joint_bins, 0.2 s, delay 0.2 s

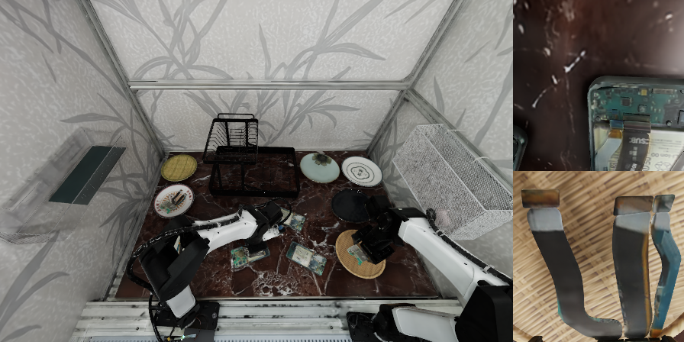R joints 6 79 51 -62 0 66, 210 -283 76, -2 0 -100, -87 -49 2, 60. L joints -43 100 60 -47 -7 24, 235 109 31, 13 5 -99, -92 -38 -14, 0. Camera -42 80 795, 64 4 -77, 6 -100 0

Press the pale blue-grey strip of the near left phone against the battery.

128 128 128 128 128 128 143 128 130 123 135 127 126 0
